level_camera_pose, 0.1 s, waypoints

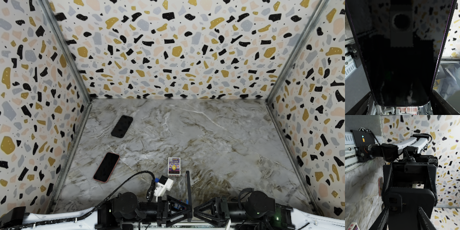R 92 671 165, -100 7 -1, -7 -100 2, 39. L 50 664 165, 100 2 0, 2 -100 1, 74. Camera 889, 1 76 65, 100 -1 0
R523668291400507499493400502039 L512666291600502500502400501074

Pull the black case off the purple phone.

R523665291400504500496400500040 L512666291600501499501400501063
